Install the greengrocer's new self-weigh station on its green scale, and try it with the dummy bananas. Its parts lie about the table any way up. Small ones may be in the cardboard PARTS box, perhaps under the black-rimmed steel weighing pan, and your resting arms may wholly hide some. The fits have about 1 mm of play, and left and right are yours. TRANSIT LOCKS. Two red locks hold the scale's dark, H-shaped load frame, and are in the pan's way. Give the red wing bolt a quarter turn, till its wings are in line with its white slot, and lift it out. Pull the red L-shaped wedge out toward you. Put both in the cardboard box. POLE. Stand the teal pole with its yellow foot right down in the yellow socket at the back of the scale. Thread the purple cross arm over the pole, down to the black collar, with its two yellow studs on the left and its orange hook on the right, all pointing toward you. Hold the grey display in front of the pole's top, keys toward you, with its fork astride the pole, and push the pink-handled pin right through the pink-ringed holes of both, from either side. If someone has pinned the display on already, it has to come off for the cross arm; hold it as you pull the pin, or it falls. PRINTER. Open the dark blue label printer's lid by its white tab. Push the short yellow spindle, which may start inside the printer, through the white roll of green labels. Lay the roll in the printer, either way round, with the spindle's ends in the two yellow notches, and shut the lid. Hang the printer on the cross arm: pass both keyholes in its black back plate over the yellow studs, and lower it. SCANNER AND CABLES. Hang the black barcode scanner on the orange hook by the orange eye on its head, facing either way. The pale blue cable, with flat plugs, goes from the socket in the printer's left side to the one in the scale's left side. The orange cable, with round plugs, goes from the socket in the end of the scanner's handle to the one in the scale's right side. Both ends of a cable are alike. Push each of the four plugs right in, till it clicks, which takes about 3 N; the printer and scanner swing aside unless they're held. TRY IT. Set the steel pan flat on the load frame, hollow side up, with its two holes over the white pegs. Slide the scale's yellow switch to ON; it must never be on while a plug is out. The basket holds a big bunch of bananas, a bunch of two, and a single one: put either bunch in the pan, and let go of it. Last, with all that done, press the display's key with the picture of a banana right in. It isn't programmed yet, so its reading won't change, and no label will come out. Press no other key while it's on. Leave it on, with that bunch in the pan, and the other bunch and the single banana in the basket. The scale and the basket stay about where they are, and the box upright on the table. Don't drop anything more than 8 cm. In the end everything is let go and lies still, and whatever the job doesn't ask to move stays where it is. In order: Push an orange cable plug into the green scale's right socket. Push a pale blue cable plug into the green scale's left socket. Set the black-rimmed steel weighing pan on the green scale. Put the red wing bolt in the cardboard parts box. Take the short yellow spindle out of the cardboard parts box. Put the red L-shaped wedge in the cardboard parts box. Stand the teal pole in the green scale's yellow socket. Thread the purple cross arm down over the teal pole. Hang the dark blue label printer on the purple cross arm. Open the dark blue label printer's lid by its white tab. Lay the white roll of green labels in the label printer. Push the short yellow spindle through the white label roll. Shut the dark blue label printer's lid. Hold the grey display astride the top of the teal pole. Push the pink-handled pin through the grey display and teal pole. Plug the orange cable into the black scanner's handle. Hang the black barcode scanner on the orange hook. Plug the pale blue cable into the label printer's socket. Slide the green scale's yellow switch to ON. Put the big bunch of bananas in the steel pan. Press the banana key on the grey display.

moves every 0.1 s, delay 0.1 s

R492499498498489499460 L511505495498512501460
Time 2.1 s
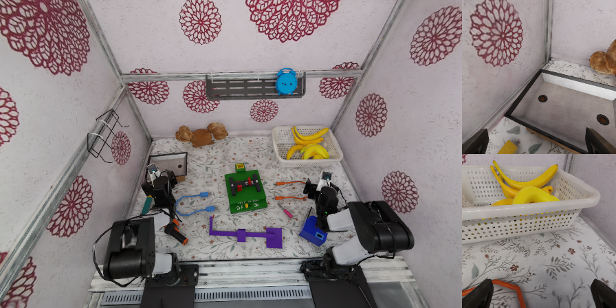C549 R605692373527530591596492474092 L411678377448526582585505553092

R484497497496479498460 L522511490495524503460
R477496495495470497467 L532513487494534504474
R471496495494464496487 L537507489495540505494
R465501493491460495493 L543507491495544505500
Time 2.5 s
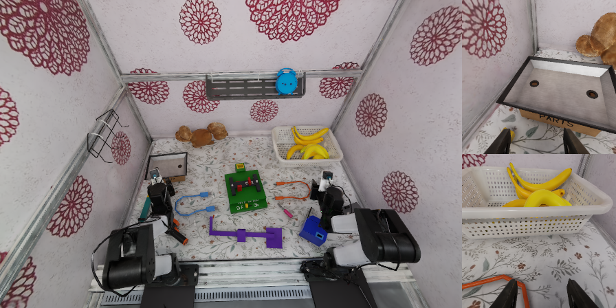C549 R602689372510531594599490493041 L416683373467531589594508532048

R462504492490458495500 L546511489494546506500
R459500493491456495500 L549515486493547506500
R459498492492455496500 L551516484493548505500
R459501490492455496500 L551516482493548505500
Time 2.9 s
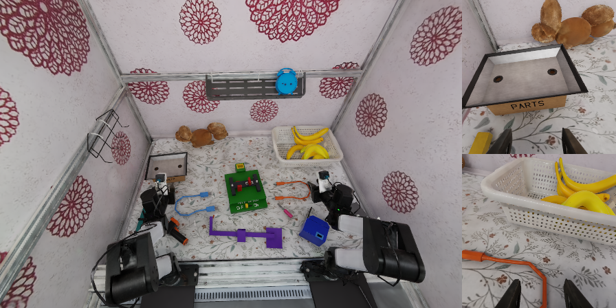C549 R594689371477540589594487531040 L427688369503538592599512492048

R460503487492455496500 L551514481494549505500
R461509484491455497500 L549512481494548504500
R463516482490456498500 L547510482495548504500
R464520479490458498500 L545510479495547503500
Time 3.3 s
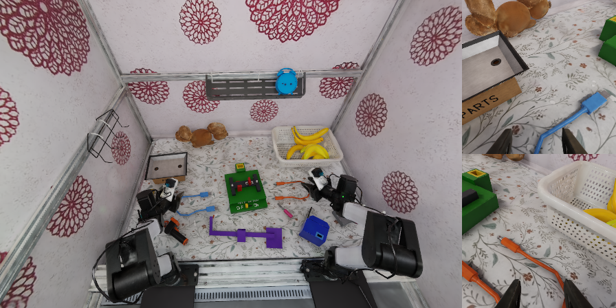C549 R584690371446547570573485566040 L441694364539547579585513450048

R465521477490459499500 L544512476494546502500
R467519477491460499500 L543512473494545501500
R467517476491461500500 L544512471494545501500
R467516474491461501500 L545511469494545500500
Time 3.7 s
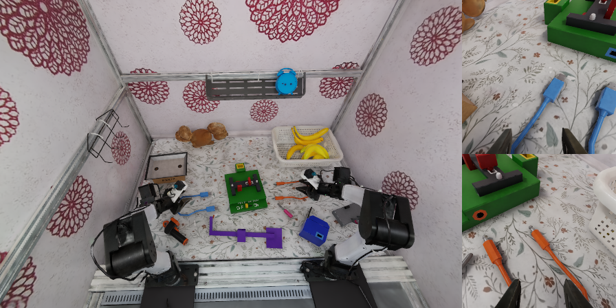C549 R577696370428555542544488589040 L451700359564555553557512419048

R467515472491461501500 L544510467493545499500
R468514471490461501500 L542509466492544499500
R468512470489461501500 L541508465491543498500
R477506472490472502500 L529502471493531497500
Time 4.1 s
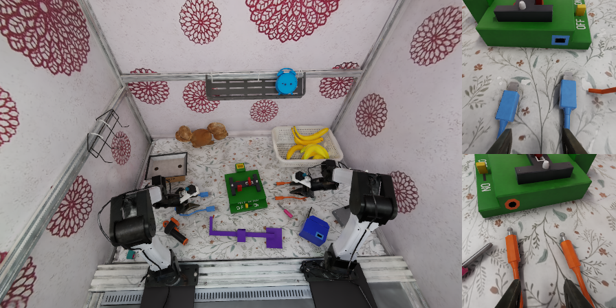C549 R568702369420559510507491599040 L463705353578560517515507401048

R487501473491483502500 L516498477495518497500
R496497475491493502500 L506494482496508497500
R498497482492497502500 L502493488496503498500
R499497486492498502500 L502494491496502498500
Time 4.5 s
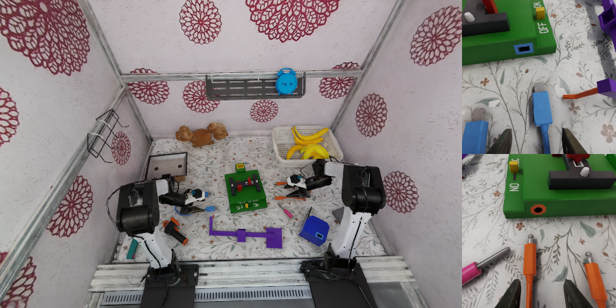C549 R565703365419559498493493599040 L467706348580560504500506400048

R499497488493499502500 L501494493496501498500
R499497490493499502500 L501494495497501498500
R499498492494500501500 L501495497497500498500
R499499495495500501500 L501496498
